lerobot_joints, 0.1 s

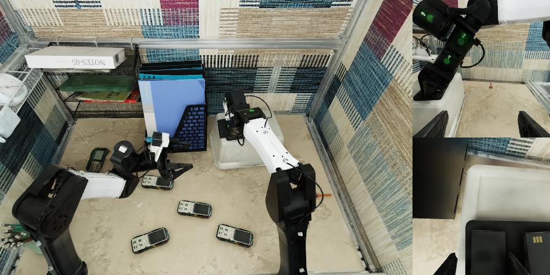R joints 20 123 116 -47 3 4, 527 -121 174, 56 15 -82, 26 -97 0, 53. L joints -22 104 48 69 58 -11, 350 12 241, 17 -98 11, -99 -17 2, 75. Camera -101 -67 879, 64 3 -77, 6 -100 1
{"right_j1.pos": 20.3, "right_j2.pos": 123.3, "right_j3.pos": 116.0, "right_j4.pos": -47.2, "right_j5.pos": 3.3, "right_j6.pos": 4.1, "right_grip.pos": 59, "left_j1.pos": -21.9, "left_j2.pos": 104.2, "left_j3.pos": 47.8, "left_j4.pos": 69.0, "left_j5.pos": 57.9, "left_j6.pos": -11.0, "left_grip.pos": 84}

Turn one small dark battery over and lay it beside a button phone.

{"right_j1.pos": 19.7, "right_j2.pos": 123.9, "right_j3.pos": 115.9, "right_j4.pos": -47.1, "right_j5.pos": 3.1, "right_j6.pos": 3.4, "right_grip.pos": 58, "left_j1.pos": -21.9, "left_j2.pos": 104.2, "left_j3.pos": 47.8, "left_j4.pos": 69.0, "left_j5.pos": 57.9, "left_j6.pos": -11.0, "left_grip.pos": 86}
